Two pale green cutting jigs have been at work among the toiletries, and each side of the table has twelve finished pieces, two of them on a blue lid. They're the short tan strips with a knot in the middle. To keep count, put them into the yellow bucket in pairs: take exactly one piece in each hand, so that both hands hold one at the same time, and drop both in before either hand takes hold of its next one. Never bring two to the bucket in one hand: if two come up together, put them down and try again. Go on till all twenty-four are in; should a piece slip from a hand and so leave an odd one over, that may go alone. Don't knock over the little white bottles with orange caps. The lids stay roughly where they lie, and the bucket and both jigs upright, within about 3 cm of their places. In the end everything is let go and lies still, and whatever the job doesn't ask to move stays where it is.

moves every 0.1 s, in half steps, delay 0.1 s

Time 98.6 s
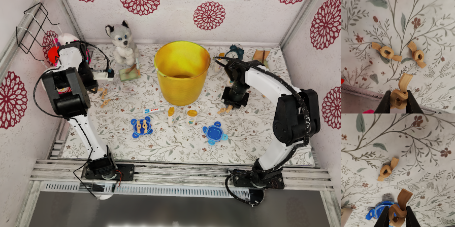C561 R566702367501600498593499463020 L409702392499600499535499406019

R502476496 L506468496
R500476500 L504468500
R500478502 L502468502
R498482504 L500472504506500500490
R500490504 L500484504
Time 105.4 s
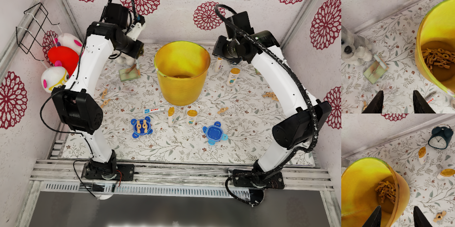C561 R553658399490580559589534470040 L458662408520585548586508450039

R562624430445546517500 L386588441469510520500
R552618429447546515500 L392590439469510520500
R542616427449544513500 L396594436467510518500
R536624428447544511500 L398596436465508518500
R527634426444544507500 L400602436463508518500
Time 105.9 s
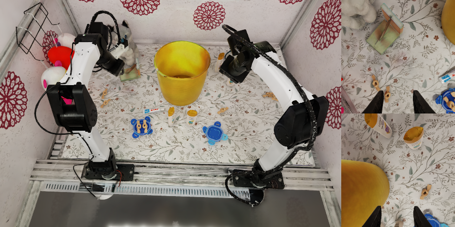C561 R561678389496593536578526442040 L438681400511595530585507448039

R521642427442544506500 L402616432457506519500
R513634427444540504500 L410614432457506517500
R509620427448538501500 L418604433461506514500
R506586439460532501500 L439570450473506512500
R505560450470524502500 L456544463481506509500
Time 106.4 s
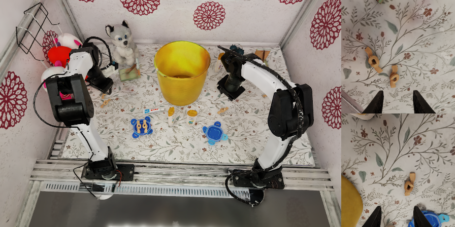C561 R562703379500600507564505423040 L421704388502600504585501447039

R506532464480518501500 L475518478490506505500
R506516470486514501500 L485504483494506502500
R506512472488510501500 L491500485494504500500
R508512471488508501500 L495498484494502498500
R508512471486508501500 L495498484494502498500
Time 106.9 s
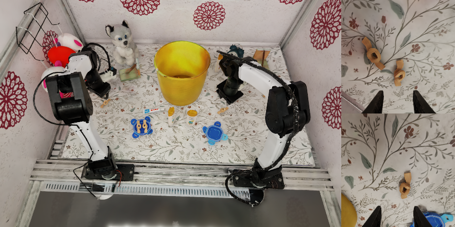C561 R562706378500600504560504420040 L418706388499600502583502445039

R508508473488508501500 L495498484494502498500
R506506476488506499500 L497498486494500498500
R505506478490504499500 L499498488
R505504484494502498500 L501498490
R503502492 L502498494
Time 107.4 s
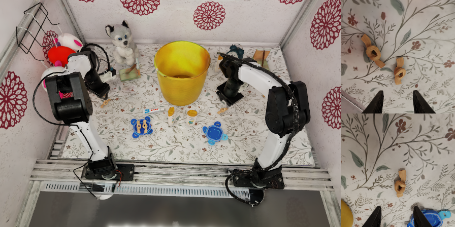C561 R562707375500600500558500418040 L418706386499600500583501445039

hold
hold
R500498504
R500498504
R500498504 L500498504
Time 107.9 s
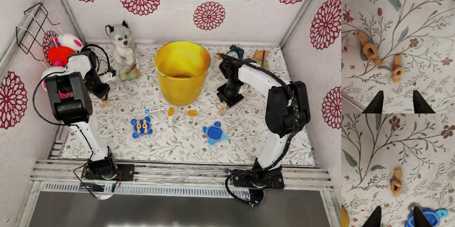C561 R563707374500600499557499418040 L418706386499600499583500445039

R500498504 L500498504
R500498504 L498498504
R500498504 L498498504
R500498504 L498498504
R500498504
R500498504
R498498504
R500498504
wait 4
R500520502 L500522500
R498540502 L500544500
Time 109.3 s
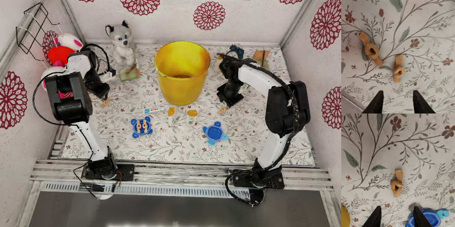C561 R562707375500600500557500418040 L418706386499600499583500445039

R500556500 L502558498
R500562496 L502564496
R500560498 L502556498
R500552500 L500546502
R500546500 L500540500
